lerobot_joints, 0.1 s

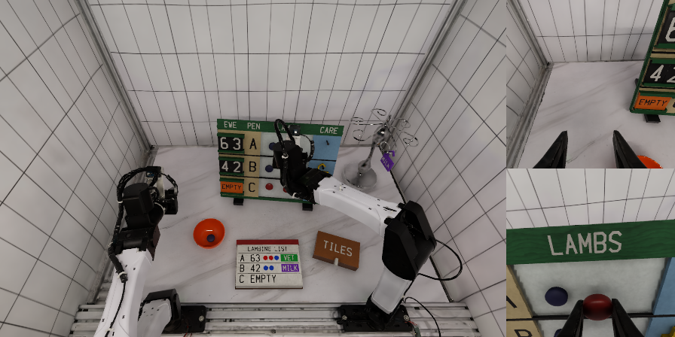R joints 41 102 83 -5 45 19, 455 -63 286, 95 -10 -29, -12 -99 -3, 27. L joints 8 49 39 -16 8 4, 316 327 243, 90 -1 -43, -1 -100 0, 44. Camera -142 57 885, 65 0 -76, 0 -100 -1
{"right_j1.pos": 41.5, "right_j2.pos": 101.7, "right_j3.pos": 82.7, "right_j4.pos": -4.7, "right_j5.pos": 44.9, "right_j6.pos": 19.1, "right_grip.pos": 29, "left_j1.pos": 8.4, "left_j2.pos": 48.6, "left_j3.pos": 39.4, "left_j4.pos": -16.0, "left_j5.pos": 8.1, "left_j6.pos": 3.8, "left_grip.pos": 46}

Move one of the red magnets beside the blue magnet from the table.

{"right_j1.pos": 39.4, "right_j2.pos": 105.3, "right_j3.pos": 84.3, "right_j4.pos": -3.9, "right_j5.pos": 42.4, "right_j6.pos": 16.7, "right_grip.pos": 22, "left_j1.pos": 8.4, "left_j2.pos": 48.6, "left_j3.pos": 39.4, "left_j4.pos": -15.9, "left_j5.pos": 8.1, "left_j6.pos": 3.8, "left_grip.pos": 47}
